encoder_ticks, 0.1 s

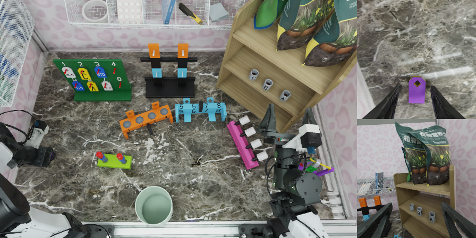R joints 13 42 15 49 18 0, 295 -289 326, 94 -9 34, -6 -99 -11, 94. L joints 39 98 53 -34 12 49, 269 476 20, 26 -5 -96, -19 -98 -1, 57. Camera 21 -1 896, 40 -1 -91, 0 -100 1
2197,2530,2216,2605,2250,2049,94,2492,3168,2652,1663,2179,2609,57

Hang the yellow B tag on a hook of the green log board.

2197,2530,2216,2605,2250,2049,94,2488,3175,2644,1673,2180,2609,56
